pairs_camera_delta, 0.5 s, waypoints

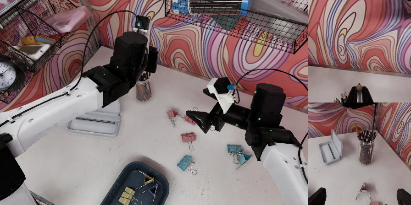R 137 0 596, -75 -32 57, 61 -67 43, 93. L -19 -173 621, 27 -60 76, 96 24 -15, 6. Camera 722, 0 -53 -85

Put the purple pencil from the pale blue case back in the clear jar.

R: position x=+0 y=+0 z=-1 rotation rx=+0.0 ry=-0.1 rz=-0.2 grip=+1 | L: position x=-2 y=+8 z=+16 rotation rx=+0.2 ry=-0.5 rz=-0.5 grip=-6
